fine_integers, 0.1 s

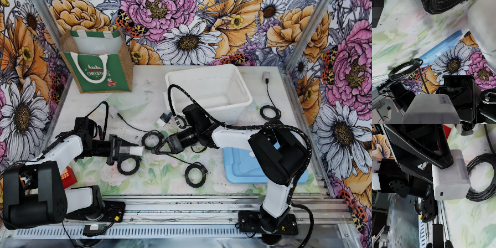R 194 97 122, -36 88 -32, 57 -7 -82, 8. L 196 188 110, 23 -88 -41, 82 -5 56, 34. Camera -162 -7 844, 55 2 -83, 6 -100 2
19372,9695,12181,-17087,-8337,-894,821,19577,18783,11028,16934,11056,-4147,3375

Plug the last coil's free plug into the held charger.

19295,9590,11807,-17209,-8292,-831,0,19593,18787,11041,16947,11052,-4145,0
